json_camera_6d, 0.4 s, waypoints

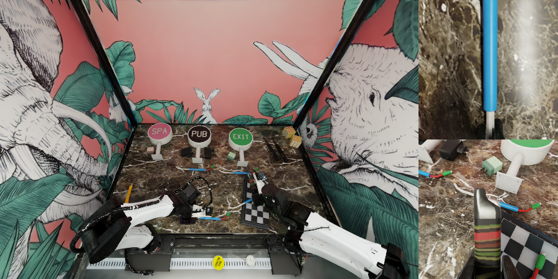R 213 226 805, -28 -21 94, 94 -27 22, 23. L -69 377 826, 33 61 72, -6 77 -63, 6. Camera 892, 1 -64 -77
{"right": {"position": [0.213, 0.226, 0.805], "rotation": [-0.201, -0.940, -0.275, 0.938, -0.266, 0.222], "gripper": 0.023}, "left": {"position": [-0.069, 0.377, 0.826], "rotation": [0.943, -0.161, -0.291, -0.062, 0.775, -0.629], "gripper": 0.006}}

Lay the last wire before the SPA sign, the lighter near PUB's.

{"right": {"position": [0.213, 0.226, 0.805], "rotation": [-0.201, -0.940, -0.275, 0.939, -0.265, 0.221], "gripper": 0.019}, "left": {"position": [-0.104, 0.359, 0.792], "rotation": [0.945, -0.157, -0.288, -0.065, 0.770, -0.634], "gripper": 0.002}}
